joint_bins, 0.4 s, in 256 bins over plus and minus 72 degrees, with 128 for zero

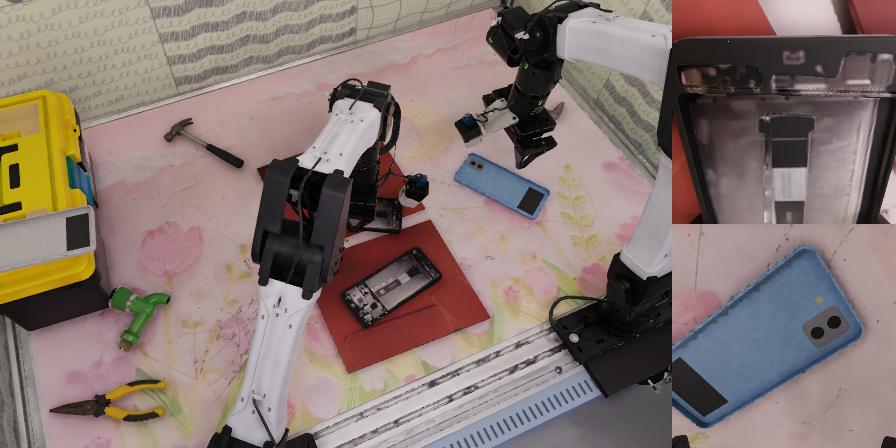R joints 2 104 78 -65 1 -84, 327 -292 88, -1 0 -100, 100 -7 -1, 90. L joints -43 141 122 -74 -1 77, 345 -7 22, -4 4 -100, -87 49 6, 73. Camera -122 236 837, 47 -21 -86, -40 -92 0

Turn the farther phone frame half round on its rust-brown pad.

128 128 128 128 128 128 255 128 126 131 122 128 128 255
